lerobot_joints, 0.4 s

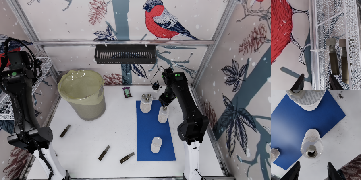R joints 12 128 139 -94 1 -35, 434 -223 196, 12 2 -99, 70 -71 7, 49. L joints 21 119 151 -71 -31 53, 433 556 402, 44 72 -53, -6 -57 -82, 42. Camera -83 -33 894, 67 0 -75, 0 -100 0
{"right_j1.pos": 11.6, "right_j2.pos": 128.4, "right_j3.pos": 139.4, "right_j4.pos": -94.4, "right_j5.pos": 0.8, "right_j6.pos": -34.8, "right_grip.pos": 52, "left_j1.pos": 20.7, "left_j2.pos": 119.0, "left_j3.pos": 150.8, "left_j4.pos": -70.8, "left_j5.pos": -30.6, "left_j6.pos": 52.9, "left_grip.pos": 45}

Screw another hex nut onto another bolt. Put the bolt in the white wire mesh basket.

{"right_j1.pos": 11.7, "right_j2.pos": 128.3, "right_j3.pos": 139.2, "right_j4.pos": -95.0, "right_j5.pos": 0.8, "right_j6.pos": -34.7, "right_grip.pos": 53, "left_j1.pos": 15.5, "left_j2.pos": 113.0, "left_j3.pos": 147.5, "left_j4.pos": -71.2, "left_j5.pos": -31.0, "left_j6.pos": 47.2, "left_grip.pos": 45}
